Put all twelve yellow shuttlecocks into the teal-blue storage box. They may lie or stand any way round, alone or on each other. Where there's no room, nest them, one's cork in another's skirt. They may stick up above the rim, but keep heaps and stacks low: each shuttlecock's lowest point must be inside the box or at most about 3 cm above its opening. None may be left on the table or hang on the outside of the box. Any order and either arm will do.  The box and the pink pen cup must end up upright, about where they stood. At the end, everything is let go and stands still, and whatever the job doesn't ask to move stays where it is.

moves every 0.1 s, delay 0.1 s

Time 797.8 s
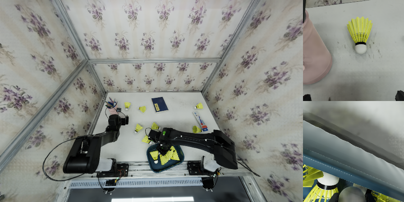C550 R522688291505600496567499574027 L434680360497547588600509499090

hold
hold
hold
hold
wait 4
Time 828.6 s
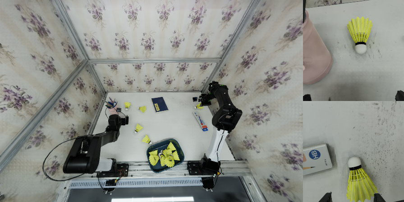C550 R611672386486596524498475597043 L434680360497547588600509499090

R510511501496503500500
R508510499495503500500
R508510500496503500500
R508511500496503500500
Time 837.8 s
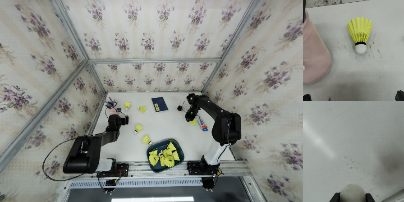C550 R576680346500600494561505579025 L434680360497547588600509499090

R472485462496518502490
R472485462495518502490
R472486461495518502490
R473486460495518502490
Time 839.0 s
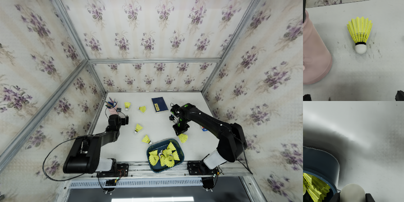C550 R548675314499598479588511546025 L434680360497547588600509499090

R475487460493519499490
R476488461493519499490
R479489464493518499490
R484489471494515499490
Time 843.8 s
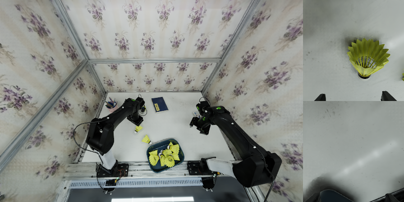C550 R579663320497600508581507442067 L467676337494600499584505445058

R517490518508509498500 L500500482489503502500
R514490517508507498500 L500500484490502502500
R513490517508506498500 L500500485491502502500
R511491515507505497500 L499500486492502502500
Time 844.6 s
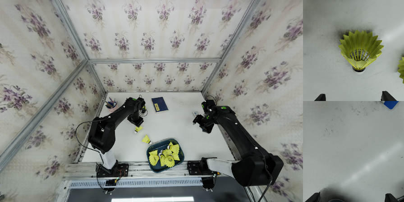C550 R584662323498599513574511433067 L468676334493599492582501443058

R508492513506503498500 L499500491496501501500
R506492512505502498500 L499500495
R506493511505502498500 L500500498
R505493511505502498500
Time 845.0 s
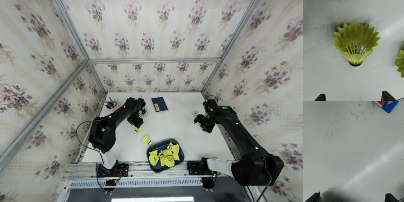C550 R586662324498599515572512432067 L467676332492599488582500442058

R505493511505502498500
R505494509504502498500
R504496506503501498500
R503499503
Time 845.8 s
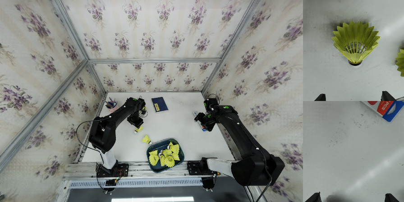C550 R587660327500598519572514432067 L467676332492599488582500442058

hold
L500512499
L501524498
L500534496
L500536496
L501528499
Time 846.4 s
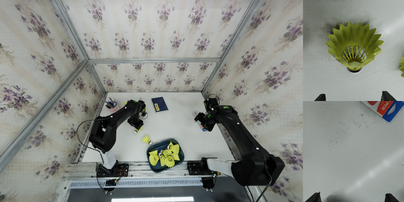C550 R587660327500598519572513432067 L467682330491599487581500442058

L501524501
L500520501
L499520499
L498518498
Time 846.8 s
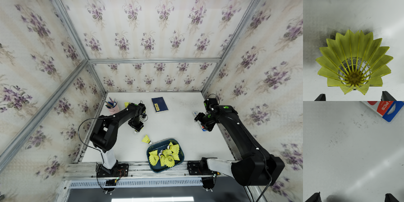C550 R587660327500598519572513432067 L467689330492599488581500442058

L498516498
L499513498
L498513497
L498513496
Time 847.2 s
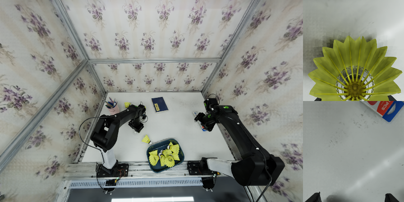C550 R587660327500598519572513432067 L467692330492599489581500442058

L497514496
L497511496
L498508496
L498506496
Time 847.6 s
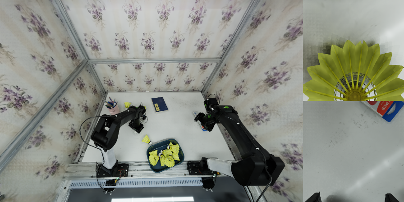C550 R587660327500598519572513432067 L467695330492599489581500442058

L497505496
L497505496
L497505495
L498504496
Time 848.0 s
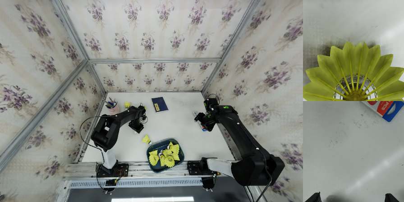C550 R587660327500598519572513432067 L467695330492599489581500442058

L499502498
hold
hold
hold
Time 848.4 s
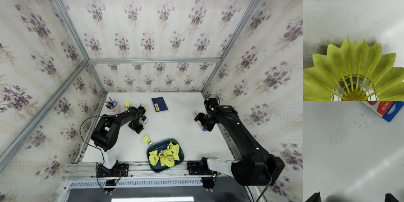C550 R587660327500598519572513432067 L467696329492599488581500442058

hold
L499500500499500500460
L499500500499500500460
L499500500499500500477
L500499500500500500488
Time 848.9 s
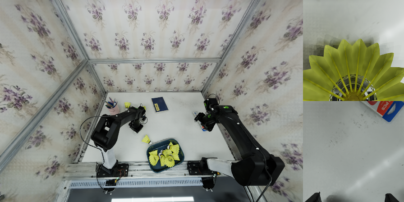C550 R587660327500598519572513432067 L467696329492599488581500442029

L500499500500500500488
L500499500500500500488
L502482500500500499490
L504465499501499497490
L512452493504498495490
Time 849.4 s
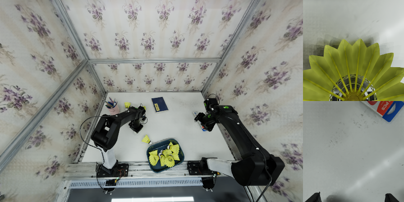C550 R587660327500598519572513432067 L467695329492599487581499442029

L520444486506498492490
L525450477507498492490
L529459473506497492490
L529471471504496493490
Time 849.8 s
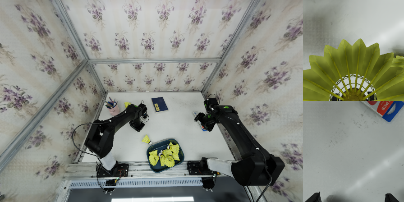C550 R587660327500598519572513432067 L473682326498600493581498442029

L529478470504495493490
L529484469504495493490
L529487468505494492490
L530488471505494492490
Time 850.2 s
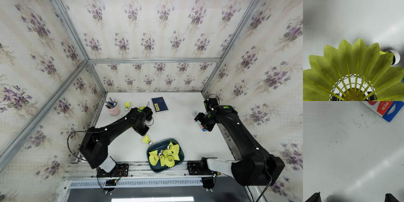C550 R587660327500598519572513432067 L482676316503600496581495442029

L532489473506493491490
L534490475507493490490
L534490475507493490490
L534489476507493489490
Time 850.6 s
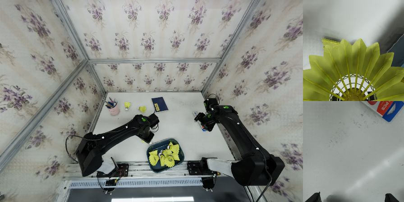C550 R587660327500598519572513432067 L492674305508600499582493443029

L535489477508493489490
L534489477508493489490
L534489478508493489490
L534488480508492489490
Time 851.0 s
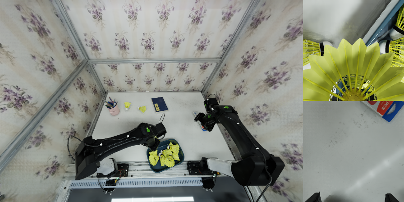C550 R587660327500598519572513432067 L502673294515599502582489444029

L534488481509492489490
L529497486508493490490
L524506492507493491490
L516508501506494493490
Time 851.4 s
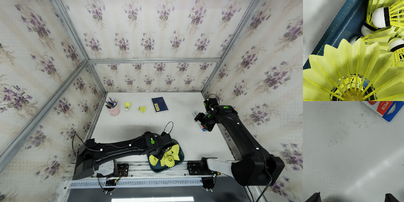C550 R587660327500598519572513432067 L510673284521598507583486446029

L510512505505495495490
L509512507505496495490
L508513507504498496490
L508512506504499496490
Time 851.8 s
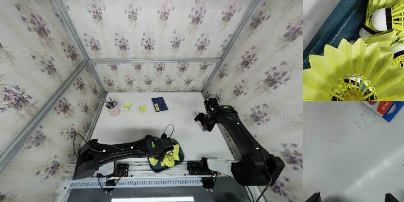C550 R587660327500598519572513432067 L512678284522597509585485449029

L509508506504499496490
L508507506504499496490
L507503506504499496490
L506504506504499497490
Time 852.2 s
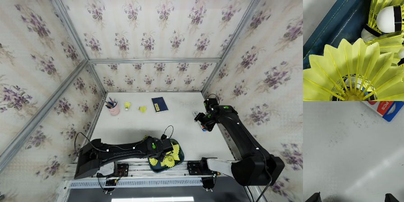C550 R587660327500598519572513432067 L512682284523597509585485449029

L506505505504499497490
L505506505504499497490
L504505505504499498490
L505501505504499497490
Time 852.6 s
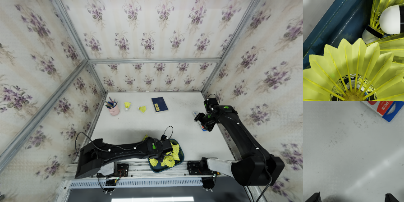C550 R587660327500598519572513432067 L512684284523597509585485449029

L506499505504500497490
L505498505504500497490
L504498505504500498490
L504498505504500498490
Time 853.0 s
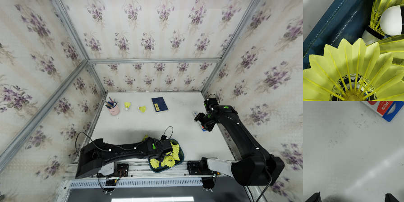C550 R587660327500598519572513432067 L513684284524597510585484449029

L503498504503500498490
L503499502
L501499501
L501498501
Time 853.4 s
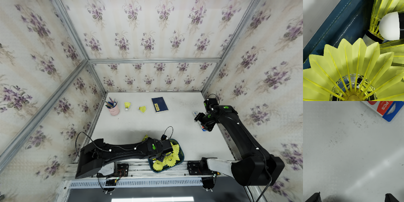C550 R587660327500598519572513431067 L513684285525596512585485449029

L501498500
hold
hold
hold
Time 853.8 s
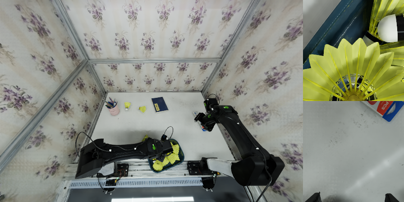C550 R587660327500598519572513431067 L513684285525596512585485449029

hold
hold
hold
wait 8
L500499500500500500516
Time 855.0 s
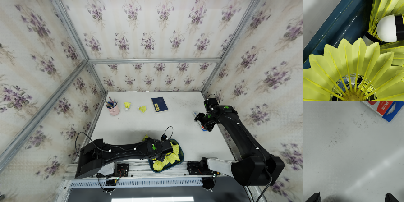C550 R587660327500598519572513431067 L514684285525596512585484449028

L500499500500500500516
L500500500500500500512
hold
hold
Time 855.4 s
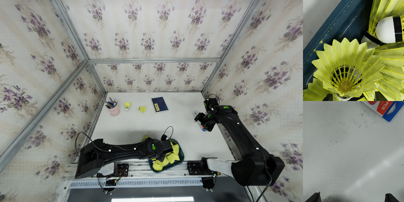C550 R587660327500598519572513431067 L514684285525596512585484449043

hold
L495482499501503501500
L491465499502505502500
L484450504504511502525
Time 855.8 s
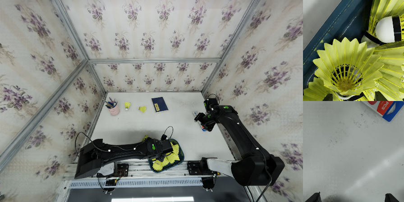C550 R587660327500598519572513431067 L513682285525596512584485449043

L476447510505516504525
L467462517505518508513
L462476523504518511500
L461490525504518512500
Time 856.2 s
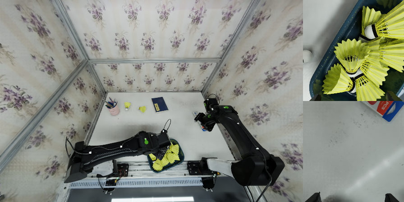C550 R587660327500598519572513431067 L509664289528595515577487438068

L464495526503520510500
L467499528503520508482
L470501530503521506482
L473504530503521506490
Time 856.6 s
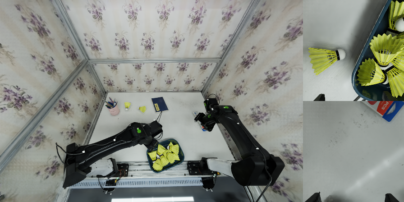C550 R587660327500598519572513431067 L497662300521596516570497428055

L475508530503522505500
L476511531502522505500
L478513532502522505500
L481515533502522505500
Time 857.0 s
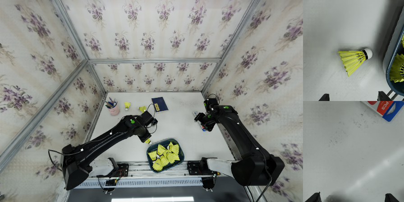C550 R587660327500598519572513431067 L488662311519596518558503419050

L485517535502523505500
L487516538502523505500
L489514541503522504500
L492510544503522502500
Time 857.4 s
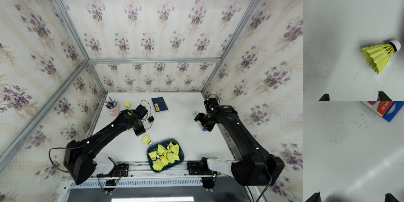C550 R587660327500598519572513431067 L480666322515598516544508410050

L493508545504521501500
L494509545504521502500
L494510544503521502500
L495511545503521502500
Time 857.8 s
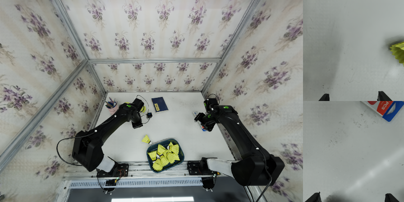C550 R587660327500598519572513431067 L475669336513598517528513405050

L494511545503520502500
L495512545503520502500
L496512545502520502500
L496513545502519502500
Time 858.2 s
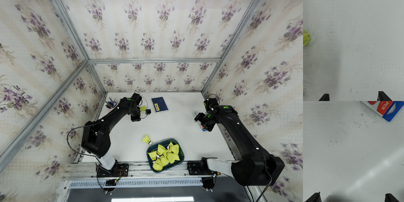C550 R587660327500598519572513431067 L472671350512598518511517402050

L495514545501519503500
L495515543501519503500
L495515542500519503500
L494516540499518504500
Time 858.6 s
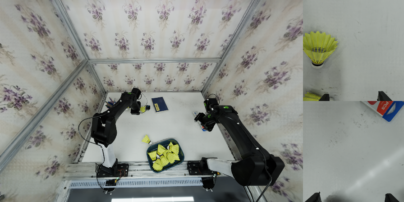C550 R587660327500598519572513431067 L471672366512597521494522403050

L493518539499518504500
L494521538498518505500
L493525536498518505500
L495534529497516505500
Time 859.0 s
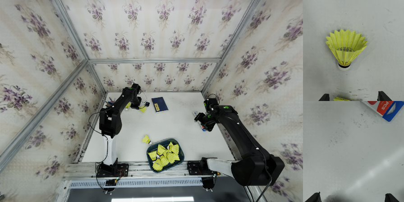C550 R587660327500598519572513431067 L470674381511596524477526406050

L495540520496514505500
L495537510495511504500
L497534507496507503500
L497530505497504501500
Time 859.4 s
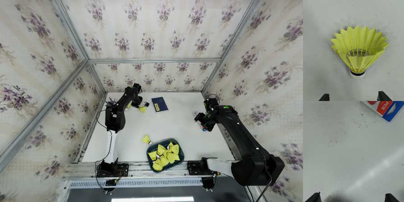C550 R587660327500598519572513431067 L469682388510597522464524410050

L498528506
L499530505
L498532503497500500500
L498533501496500500500
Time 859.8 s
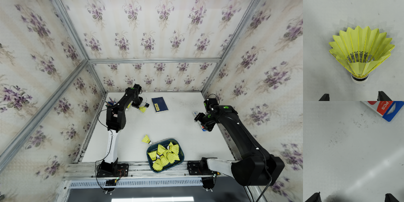C550 R587660327500598519572513431067 L470685389509597522462524411050

L497530500496500500500
L498529500496500500500
L498529500496500500500
L498530500496500500500
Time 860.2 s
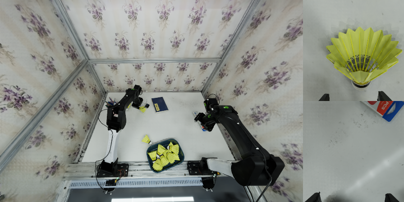C550 R587660327500598519572513431067 L470687390509597523462525411050

L498529498495500500500
L497526497495500500500
L497524497495500500500
L497522497496500500500
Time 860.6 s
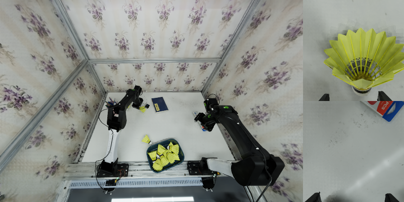C550 R587660327500598519572513431067 L470689390509597523462524411050

L497522497496500500500
L497522497495500500500
L497519497496500500500
L498512498
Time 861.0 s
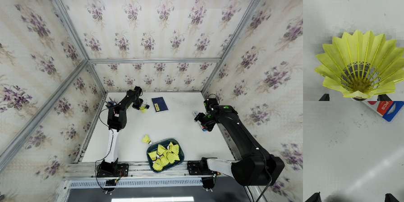C550 R587660327500598519572513431067 L470693390509597520462522410050

L500503499
L501498501
L502498500
L502498500
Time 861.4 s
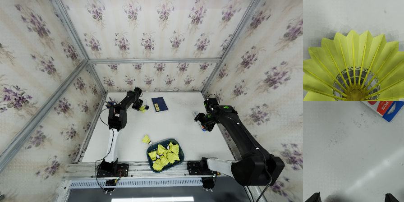C550 R587660327500598519572513431067 L469695390509598520462522410050

L502498499
L501498499
L501498499
L500498499
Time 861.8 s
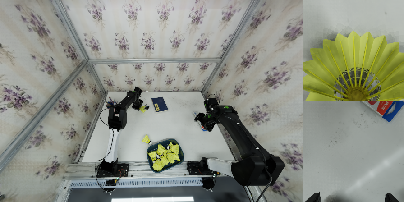C550 R587660327500598519572513431067 L469695390509598520462522410050

L500498499
L500498499
L500497500
L500497500
L500497500
L500497500
L500497500
L500497500
L500497500
L500497500500500500466
L500497500500500500466
L500497500500500500482
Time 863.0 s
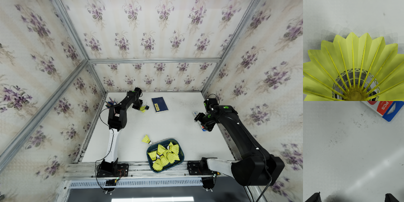C550 R587660327500598519572513431067 L469695390509598519462521410029

L500497501500500500492
L500498501500500500492
L500497501500500500492
L501482498500501500490
